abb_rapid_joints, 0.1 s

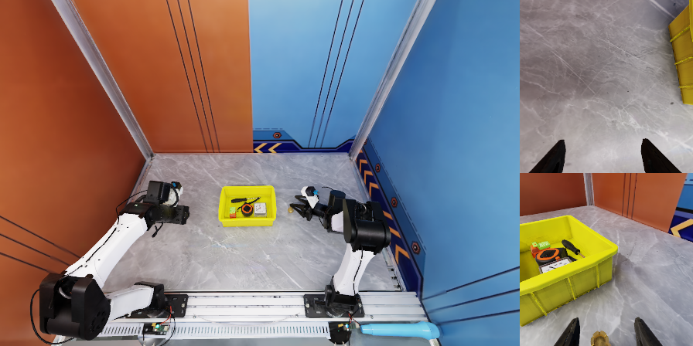R joints -8 110 36 43 -61 -25, 386 -208 77, 53 82 -24, 84 -55 -2, 44. L joints -7 71 51 -42 1 0, 295 267 133, 48 -6 -87, -13 -99 -1, 68. Camera -125 -52 878, 65 0 -76, 0 -100 0
T_ROB_R: MoveAbsJ [-7.5,110.0,36.4,43.4,-61.2,-25.4], vmax, fine, tool0;
T_ROB_R: g_MoveTo 44.4;
T_ROB_L: MoveAbsJ [-7.4,70.6,51.1,-42.0,0.9,0.0], vmax, fine, tool0;
T_ROB_L: g_MoveTo 68.0;

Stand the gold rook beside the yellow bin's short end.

T_ROB_R: MoveAbsJ [-5.0,87.3,31.9,12.9,-39.3,-25.8], vmax, fine, tool0;
T_ROB_L: g_MoveTo 68.8;
